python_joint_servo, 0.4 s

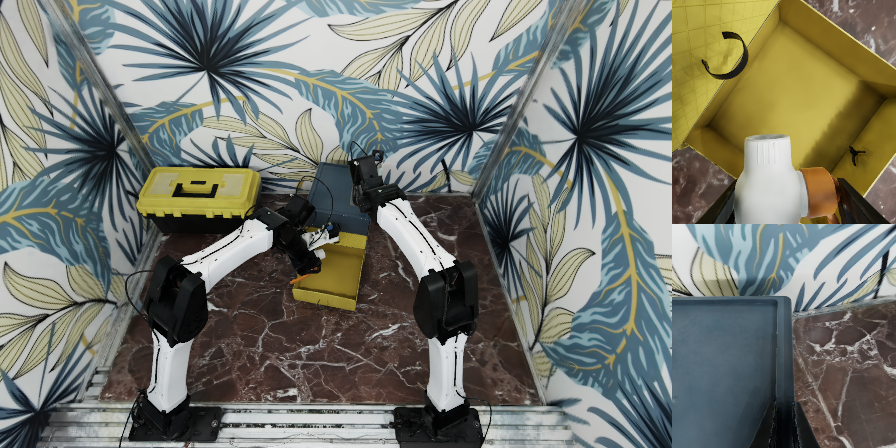R joints 22 117 111 -40 25 23, 535 -164 239, 74 -14 -66, -19 -98 -1, 11. L joints -34 120 103 -53 11 28, 386 2 118, 16 -36 -92, -91 -42 1, 65. Camera -102 -60 920, 61 0 -79, 0 -100 1
right.servo_j([0.383, 2.041, 1.938, -0.698, 0.439, 0.405])
right.gripper.move(0.011)
left.servo_j([-0.598, 2.098, 1.806, -0.922, 0.184, 0.495])
left.gripper.move(0.065)

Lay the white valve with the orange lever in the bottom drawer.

right.gripper.move(0.000)
left.servo_j([-0.624, 2.223, 2.006, -0.989, 0.316, 0.729])
left.gripper.move(0.025)
